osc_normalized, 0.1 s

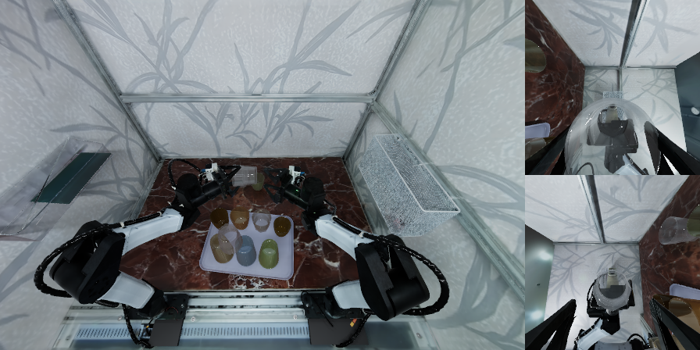R 371 -78 267, 58 81 -1, 0 0 -100, 94. L 388 30 268, 60 -80 0, 1 0 100, 83. Camera -48 -59 799, 64 0 -77, 0 -100 0

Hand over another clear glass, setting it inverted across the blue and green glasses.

[0.002, 0.001, 0.003, 0.000, 0.000, 0.000, -1.00, 0.000, 0.000, 0.000, 0.000, 0.000, 0.000, -0.46]
